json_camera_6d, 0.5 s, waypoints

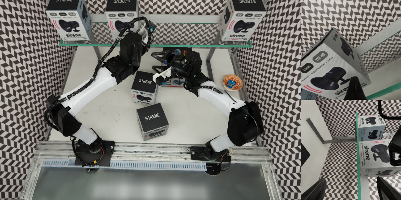R 20 -180 788, -89 -36 28, -4 -55 -83, 75. L -52 -292 724, 7 -83 55, 80 38 47, 0. Camera 919, 0 -46 -89
{"right": {"position": [0.020, -0.180, 0.788], "rotation": [-0.452, 0.753, -0.478, -0.042, -0.553, -0.832], "gripper": 0.075}, "left": {"position": [-0.052, -0.292, 0.724], "rotation": [0.600, -0.401, -0.692, 0.797, 0.377, 0.472], "gripper": 0.000}}

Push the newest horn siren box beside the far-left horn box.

{"right": {"position": [0.045, -0.119, 0.803], "rotation": [-0.306, 0.782, -0.543, -0.039, -0.580, -0.814], "gripper": 0.076}, "left": {"position": [-0.022, -0.344, 0.775], "rotation": [0.207, -0.524, -0.826, 0.946, -0.108, 0.305], "gripper": 0.000}}
